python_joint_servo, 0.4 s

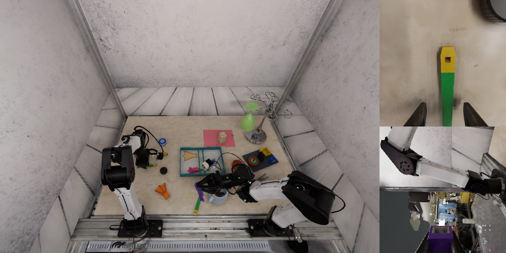R joints 48 85 21 74 -54 100, 117 35 221, -22 97 9, -4 9 -100, 23. L joints 5 108 69 -50 1 90, 329 339 22, 1 0 -100, -99 -11 -1, 40. Camera -144 76 886, 67 0 -74, 0 -100 0
right.servo_j([0.845, 1.484, 0.365, 1.285, -0.947, 1.737])
right.gripper.move(0.023)
left.servo_j([0.092, 1.880, 1.202, -0.876, 0.013, 1.568])
left.gripper.move(0.040)

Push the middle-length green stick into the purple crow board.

right.gripper.move(0.000)
left.servo_j([0.091, 1.889, 1.179, -0.850, 0.014, 1.569])
left.gripper.move(0.041)
